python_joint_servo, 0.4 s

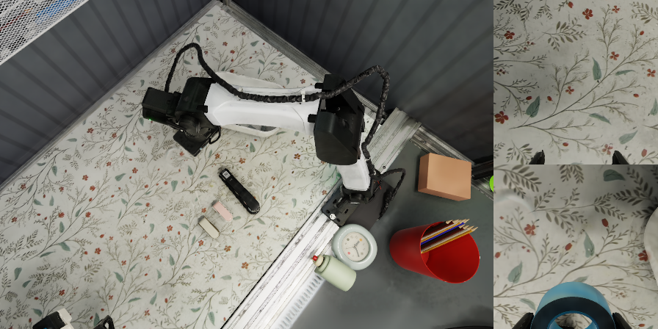R joints 26 119 102 -63 6 24, 402 -122 98, 19 -1 -98, 3 -100 1, 47. L joints 14 61 45 -47 13 23, 255 329 129, 49 -11 -87, -21 -98 0, 47. Camera 139 -8 760, 18 -21 -96, -76 -65 0
right.servo_j([0.461, 2.071, 1.775, -1.097, 0.097, 0.420])
right.gripper.move(0.047)
left.servo_j([0.244, 1.062, 0.790, -0.822, 0.226, 0.396])
left.gripper.move(0.047)

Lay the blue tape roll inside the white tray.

right.servo_j([0.293, 1.999, 1.737, -1.090, 0.119, 0.487])
right.gripper.move(0.040)
left.gripper.move(0.048)
